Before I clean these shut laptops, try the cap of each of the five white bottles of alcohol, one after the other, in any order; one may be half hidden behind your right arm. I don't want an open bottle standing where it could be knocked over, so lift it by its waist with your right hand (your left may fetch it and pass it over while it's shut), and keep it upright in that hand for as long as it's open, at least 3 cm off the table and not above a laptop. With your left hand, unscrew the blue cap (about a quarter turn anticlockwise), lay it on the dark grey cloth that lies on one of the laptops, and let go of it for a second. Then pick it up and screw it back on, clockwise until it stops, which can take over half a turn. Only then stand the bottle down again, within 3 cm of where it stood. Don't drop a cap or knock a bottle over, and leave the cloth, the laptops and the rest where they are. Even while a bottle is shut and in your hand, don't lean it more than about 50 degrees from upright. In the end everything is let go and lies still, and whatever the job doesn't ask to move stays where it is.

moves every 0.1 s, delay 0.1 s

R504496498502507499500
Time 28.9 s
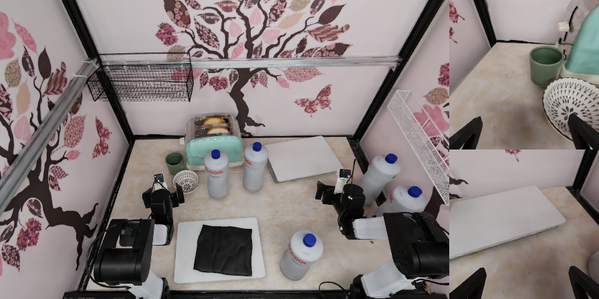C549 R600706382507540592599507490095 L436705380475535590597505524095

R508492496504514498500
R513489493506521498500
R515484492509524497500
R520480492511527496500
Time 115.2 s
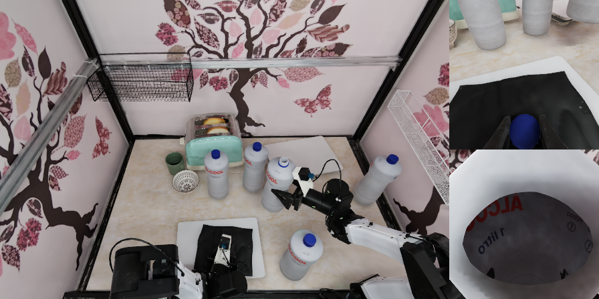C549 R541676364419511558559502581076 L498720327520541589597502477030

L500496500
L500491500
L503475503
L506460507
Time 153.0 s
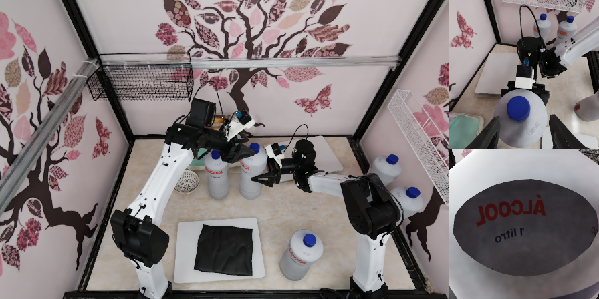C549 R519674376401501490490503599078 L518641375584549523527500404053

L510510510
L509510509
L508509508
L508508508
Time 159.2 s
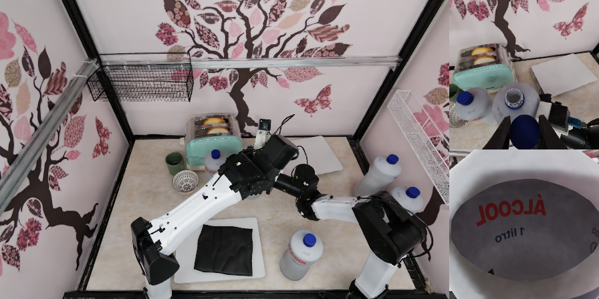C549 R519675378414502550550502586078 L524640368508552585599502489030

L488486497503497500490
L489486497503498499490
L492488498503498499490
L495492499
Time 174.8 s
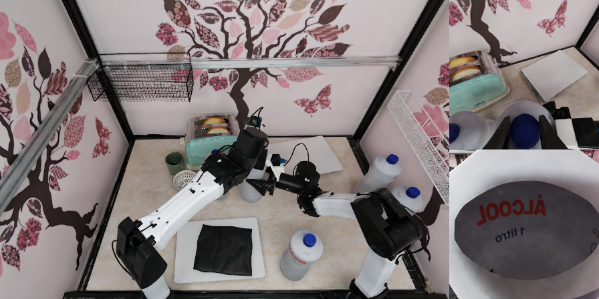C549 R519677376407504535535504593078 L522647379535551579592499460030

R497493501502484501490 L504498497502529502490
R497496500501483501490 L503499497502529502490
R497498499501482501490 L503499496502530502490
R496498498501482500490 L502499495502530502490
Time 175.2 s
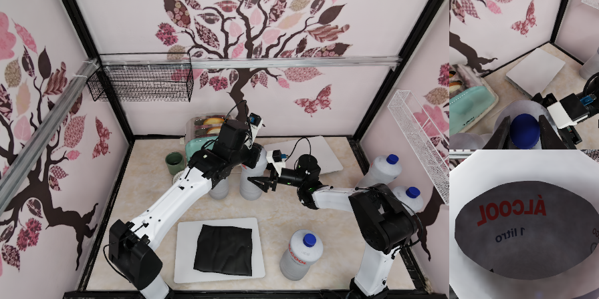C549 R519675377403502522522503597078 L523646379557550566576498435030

R497499497500482500490 L502499495501529503490
R498500498499482500490 L503500496501529503490
R499503498498482499490 L503502497500529503490
R499506496497481499490 L503505496499530502490
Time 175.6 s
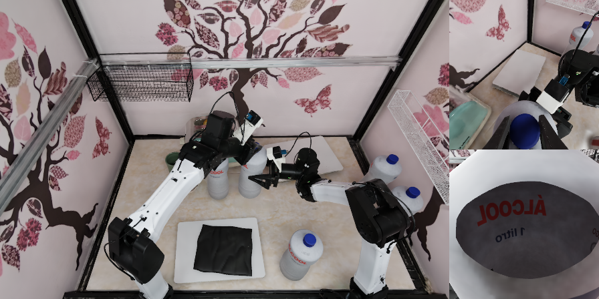C549 R518673377400500509509501600078 L523644379573549548555501417030

R499507494497481498490 L502505493499530502490
R499506493497480498490 L502505492498530501490
R499506492498479498490 L502505491498531501490
R499507492498483498490 L502506491498523501490
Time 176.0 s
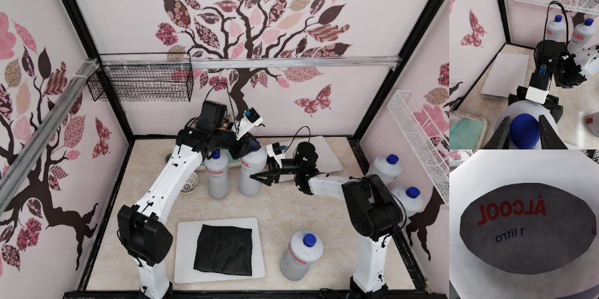C549 R519673378400500497497501600078 L523643380582549530533501406030

R500509491497487498490 L501508489497515501490
R500510489497489499490 L500508488497508501490
R499509488496489499490 L501506489497506500490
R499509489496490499490 L501506491497505501490
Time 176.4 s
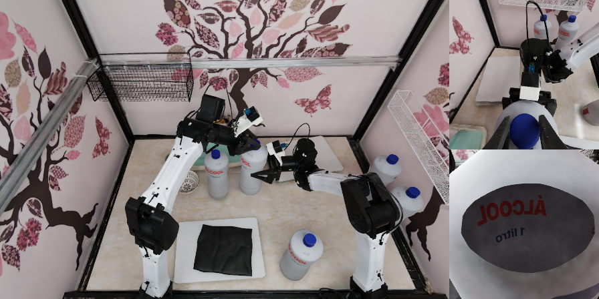C549 R519673379400500493493499600078 L524643380585548520521502402030

R500509490496491498490 L500506492497504501490
R500508490495491498490 L500506493497504501490
R501507491495492498490 L501505493497504500490
R501506491495493498490 L501504494498503500490
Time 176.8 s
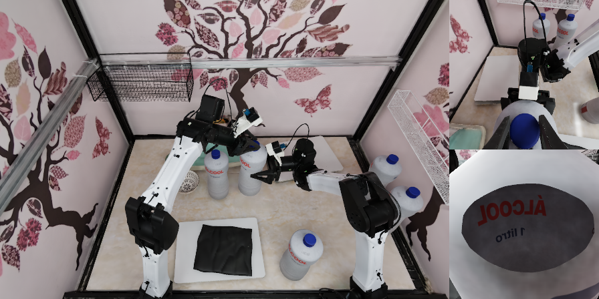C549 R518674378401500490490500599078 L523644379585550518521501402030

R501505492496494499490 L501502495499503500490
R501502495497496499490 L502500497
R501501497498498499490 L502499499
L502498500
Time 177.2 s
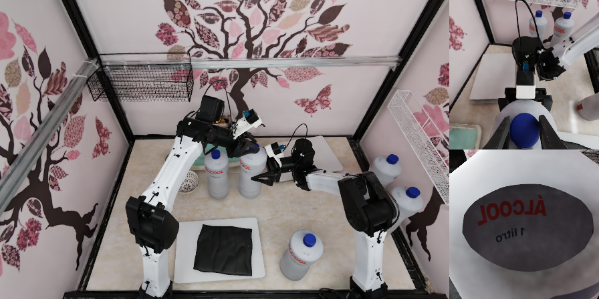C549 R519675376401501485485502599078 L523645378585551516519499402030

L502497500
L502497501
L502496501
L502496501
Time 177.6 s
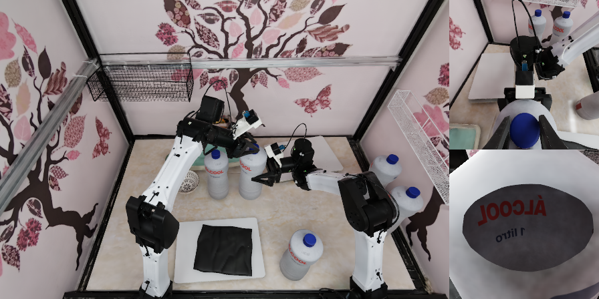C549 R519675376401501484484502599078 L523646378585551515518498402030

L502496501
L502496501
L502496501
L502496500501500499525
L502497500501500499525
L501497500501499499522
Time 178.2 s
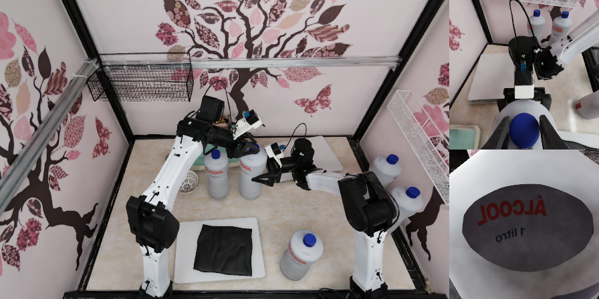C549 R519675374402501480480503598078 L524646375586550510513497401054

R499501507500505500490 L497497510502495501500
R498502509500507500490 L494498514502493501500
R498502509500507500490 L494498513503493501500
R499502508500506500490 L482491509503490501500
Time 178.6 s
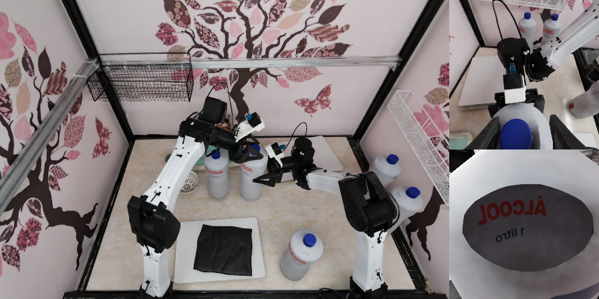C549 R519674375402501480480504598078 L525645375587549509512497401054

R499502506501505500490 L470484503502488501500
R500502503 L461475495502487501500
R505504515501506500490 L456474487504491500500
R510505528501510500490 L455483481503496500500
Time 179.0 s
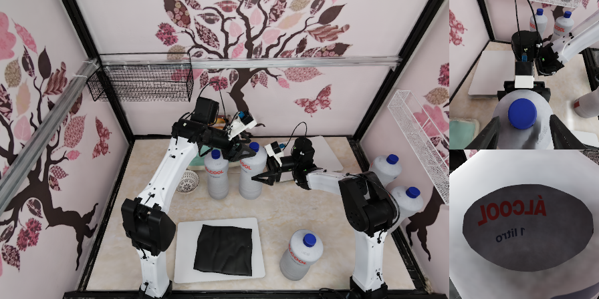C549 R519674377401501485485504599078 L516643377584550519523498403054

R513506539501513500490 L454497479
R512506537501512500490 L466503483
R510515538501511500490 L468506479
R507528536498510500490 L468504475501504500500
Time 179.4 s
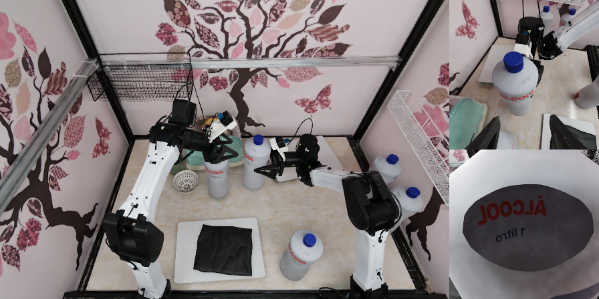C549 R524671386400500498498500600078 L503645374583551522527498404054

R506538539497510500490 L461503471502503499500
R504535532497509500490 L470497474503503499500
R502532522498506500490 L472499473502504498500
R502528514500503500490 L472501472502504498500
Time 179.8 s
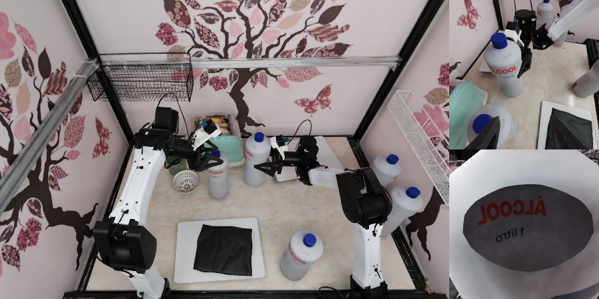C549 R525680394400501507507504600078 L492647370582552523528499404054

R501530510 L465507470501503498500
R500528508 L472504473501503498500
R500528506 L478501473502503497500
R500523505 L482501473502503497500
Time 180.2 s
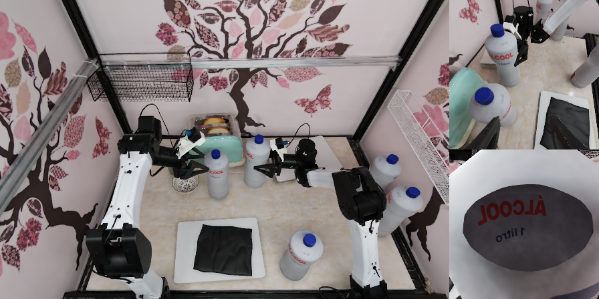C549 R525686396400501508508504600077 L481651366582552524529499404054

R500520504 L481501473501502497500
R500519504 L484499476501502497500
R500520503 L489498478501503497500
R500521503 L492498479500503497500
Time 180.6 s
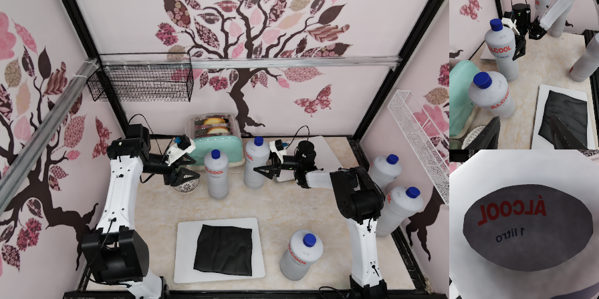C549 R525687396400501508508503600077 L474654362582552525529499404054

R500520503 L494497481500502497500
R500519503 L496495483500502496500
R501521502 L500494484500502496500
R500523502 L502492486500501496500
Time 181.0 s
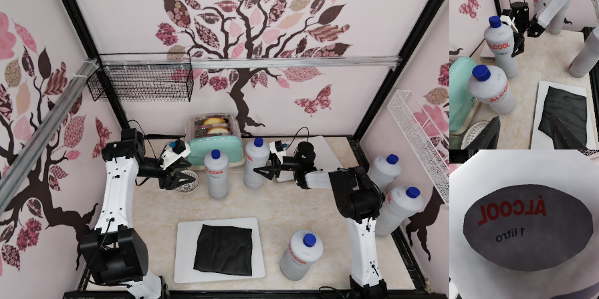C549 R525688396400501508508502600077 L471655360582552525528501404054

R500525502 L503492487500501497500
R501525502 L503492488500501497500
R501523502 L503492489500501497500
R501519501 L503492489499501497500
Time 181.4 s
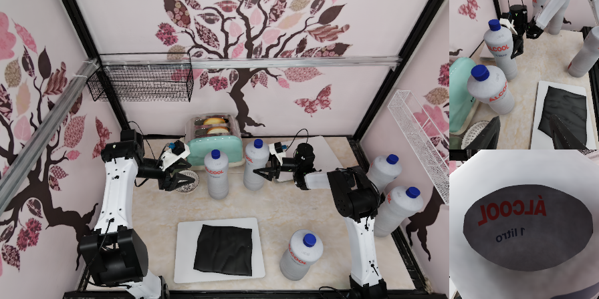C549 R525691396400501508508502600077 L472655360582551524528501404054

R501517501 L503493491499500497500
R501517501 L502495494
R501517501 L501498497
R500516501
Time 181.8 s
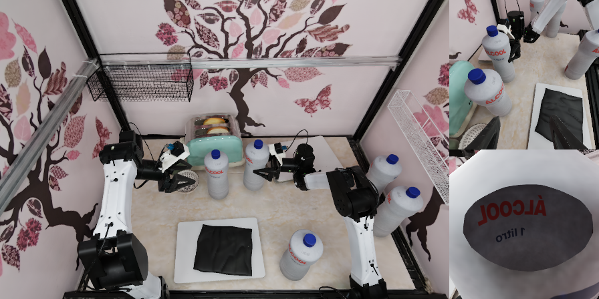C549 R525693396400500509509502600077 L472653357584549524527501404054

R500510501
R499503500
R499502501
R500502500
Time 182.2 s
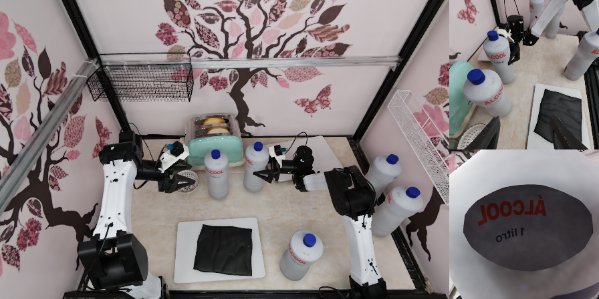C549 R525694396400500508508502600077 L472653357584549524527500404054

R500502500
R500502500
R500502500
R500502500
R500502500
R500502500
R500502500
R500502500498501499518
R500502500498501499518
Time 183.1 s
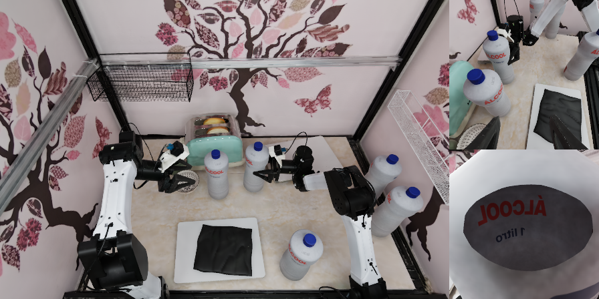C549 R525694397400500508508502600078 L472653357584549524528500404054

R500502499498501499517
R500505498497501499500
R500506497496501499500
R501506497496500499500
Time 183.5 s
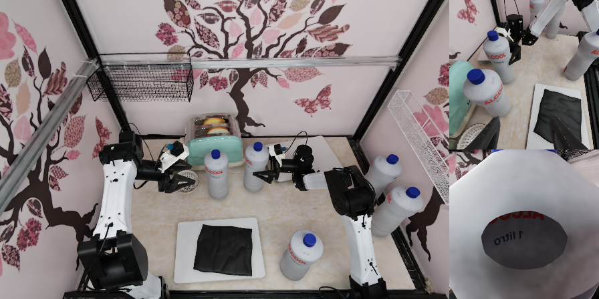C549 R525693397400500508508500600094 L472653357584549524528500404054

R500508497496500499500
R500508497497500499500
R500506498
R500506499
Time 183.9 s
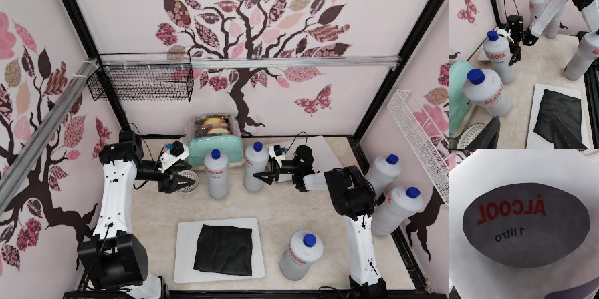C549 R525695397400501508508501600094 L472653357584549524528500404054

R504506499498502499500
R508506499498503498500
R511506499498505497500
R513502500499506497500
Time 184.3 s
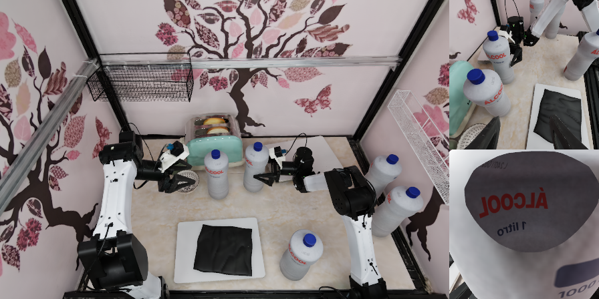C549 R526697396400502509509503600094 L472653357584549524528500404054

R514500501500506497500
R514500501499507496500
R517503500498508495500
R519505498497510493500
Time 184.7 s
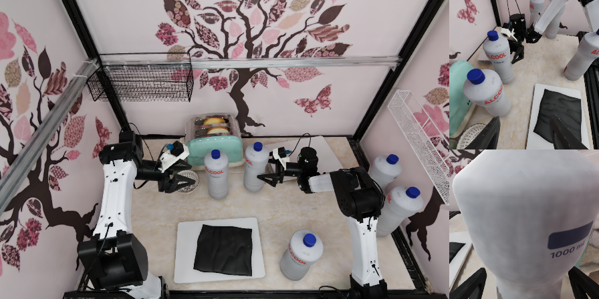C549 R531696395401506515515503599094 L472653357584549524528499404054

R523503494497513491500
R526501490496515489500
R522492477496516487500
R517485468496517486500
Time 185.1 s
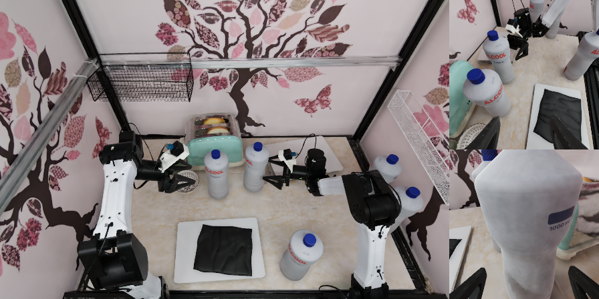C549 R538695391405515529529503596094 L472653357584549524528499404054

R506483464495515486500
R496485465494514486500
R488491467492513486500
R492505478491510489500
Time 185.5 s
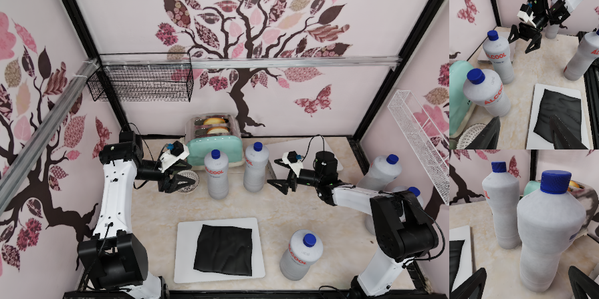C549 R538683379412526541542498591094 L472653357584549524528499404054

R489508482490511490500
R483509484489512490500
R477504479489513490500
R472499483491513492500
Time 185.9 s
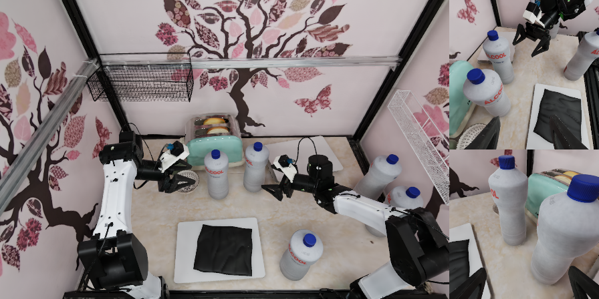C549 R531682371418537545548499588094 L472653357584549524528499404054

R473498492492514494500
R475501503494515495500
R476501509495514497500
R478503512496513498500
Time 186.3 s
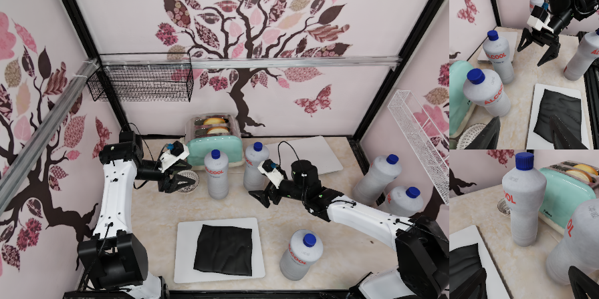C549 R521680367425543550555499583094 L472653357584549524528499404054

R478508514496512499500
R478509513497511499500
R477507513498510500500
R476505514499510501500
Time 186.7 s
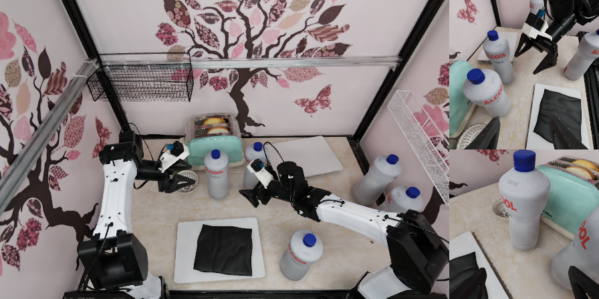C549 R514682368430547554561500579094 L472653357584549524528499404054

R477503514500510502500
R480502513501509503500
R483500512501508503500
R485498513502507504500
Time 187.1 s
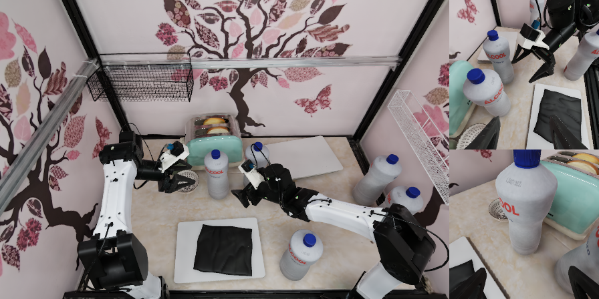C549 R509685369435548558566500575094 L472653357584549524528499404054

R485497512502506504500
R484498511502505504500
R484499510502505504500
R484498510502504504500
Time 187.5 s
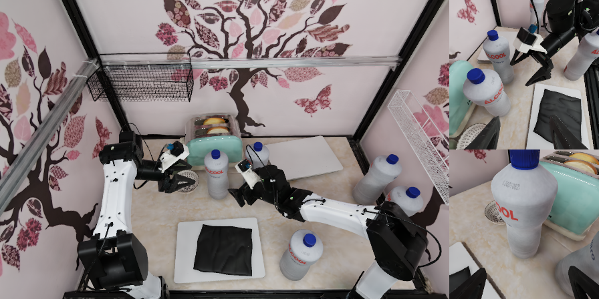C549 R506685371437548561569499572094 L472653357584549524528499404054

R486498509502504504500
R489496508502503504500
R491496507502502504500
R491496506501502504500
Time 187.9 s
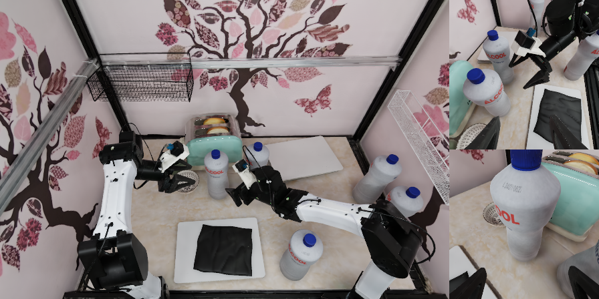C549 R505686372438547563571499571094 L472653357584549524528499404054

R491497506501502504500
R491497506501501503500
R493497505501501503500
R496498503
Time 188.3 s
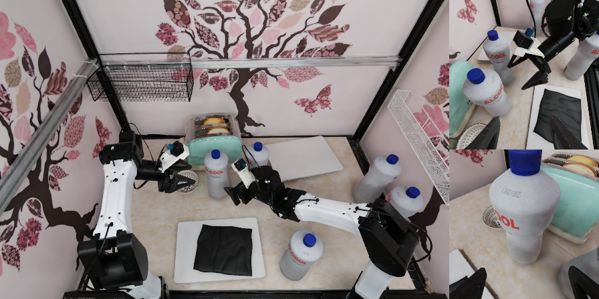C549 R503685373438546564572500570094 L472653357584549524528499404054

R498498501
hold
hold
hold
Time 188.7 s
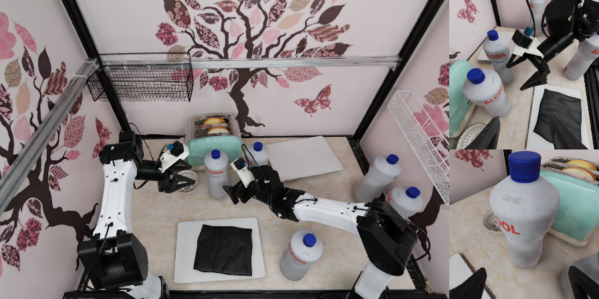C549 R503685373437544564572501569094 L472653357584549524528499404054

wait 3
R490509506501502500500
R479517512501505501500
R474524520504505504500
R477524522507505506500
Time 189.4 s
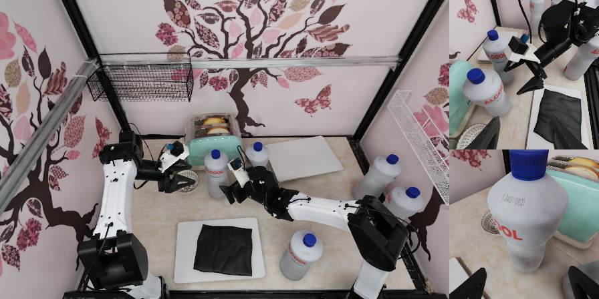C549 R497690376439544566573500568094 L472653357584549524528499404054

R487513521508505507500
R489499521510503510500
R488489520512501512500
R491486516511500510500
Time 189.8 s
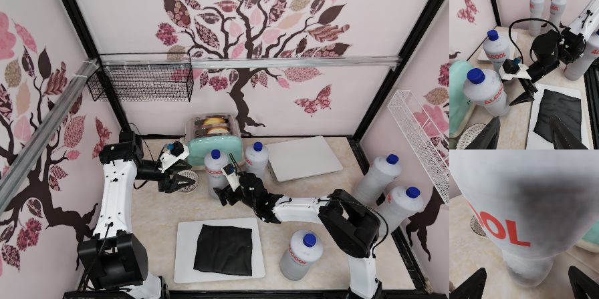C549 R492697381438536570575500566094 L472653357584549524528499404054

R493490513509499508500
R494491511509498507500
R494492511509497508500
R495495511509497507500
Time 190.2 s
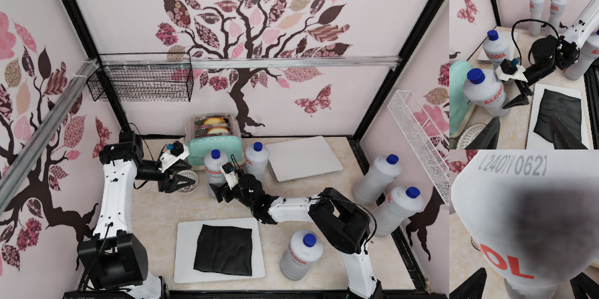C549 R490696384436526572575501566094 L472653357584549524528499404054

R497496508507497505500
R496494507507497505500
R495493507507497505500
R496494506506497504500
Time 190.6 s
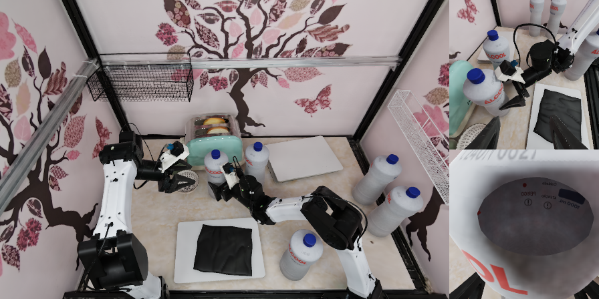C549 R488696386434520573574502567094 L472653357584549524528499404054

R497497507506497504500
R497498507506496504500
R498498506506497503500
R500499504504498501500
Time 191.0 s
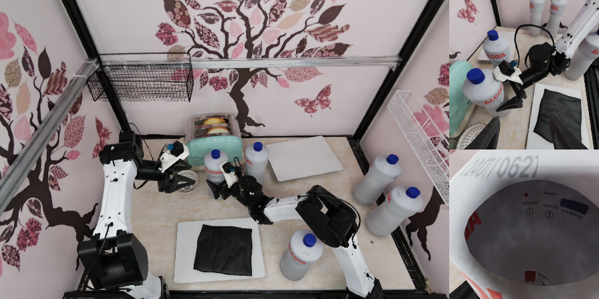C549 R487695388432513572573502568094 L472653357584549524528499404054

R501501502
R502502502
R502502502
R502503501
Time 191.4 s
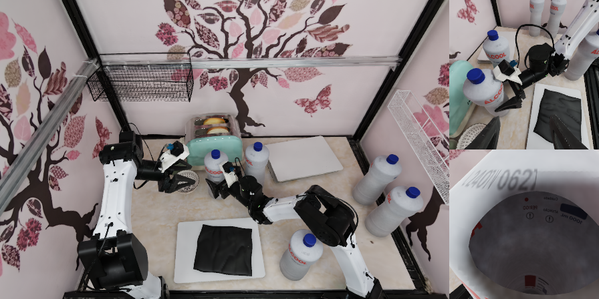C549 R486695388431510572572502569094 L472653357584549524528499404054

R502503501
R501502500
R500503500
R500503499
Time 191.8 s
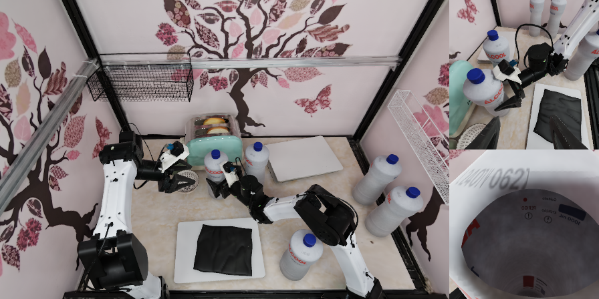C549 R487695389431510572572500569094 L472653357584549524528499404054

R500502499
R501502500
R501502500
R501502500
R501502500499500500460
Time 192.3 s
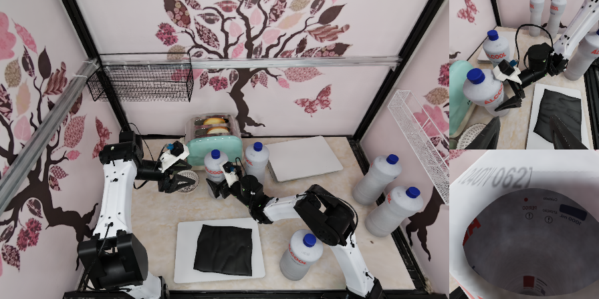C549 R487695389431510571572500570094 L472653357584549524528499404054

R501502500499500500460
R500503499499499500460
R500502499499500500460
R499502498499500500460
